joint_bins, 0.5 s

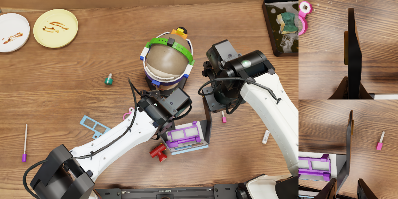R joints 20 90 82 -83 -5 8, 255 -147 177, -1 7 -100, 21 -97 -7, 24. L joints -49 95 67 -56 -11 -60, 228 29 93, 20 3 -98, 18 -98 0, 5. Camera 36 34 888, 33 1 -94, -3 -100 -3

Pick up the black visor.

136 130 118 134 134 136 61 128 128 128 128 128 128 0
